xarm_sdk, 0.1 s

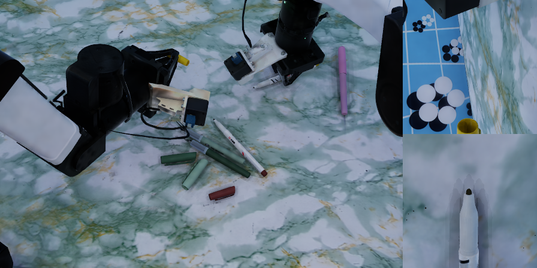R 424 -88 14, 1 0 -100, 87 50 0, 28. L 377 104 91, 85 -45 -28, -24 14 -96, 13. Camera -109 9 707, 49 5 -87, 10 -100 0
right.set_servo_cartesian([424.0, -88.5, 14.1, 179.8, 0.4, 120.1])
right.set_gripper_position(249)
left.set_servo_cartesian([376.6, 103.9, 90.8, -106.1, 0.5, -118.1])
left.set_gripper_position(114)

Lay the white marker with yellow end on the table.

right.set_servo_cartesian([424.1, -88.8, 14.1, 179.8, 0.5, 120.1])
right.set_gripper_position(224)
left.set_servo_cartesian([376.6, 103.9, 90.9, -105.9, 0.5, -118.1])
left.set_gripper_position(0)
